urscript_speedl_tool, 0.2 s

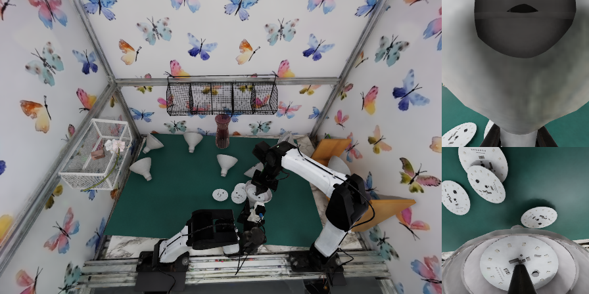R 162 728 383, -27 94 -20, 88 17 -44, 0. L 142 788 364, 15 2 99, 95 26 -15, 33. Camera 885, 0 75 66, 100 -1 0

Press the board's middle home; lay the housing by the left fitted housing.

speedl(in_tool([-0.001, -0.001, -0.001, 0.00, 0.00, 0.00]), a=5) # right
rq_move(255) # right
speedl(in_tool([0.001, 0.002, 0.001, -0.01, -0.02, -0.02]), a=5) # left
rq_move(255) # left
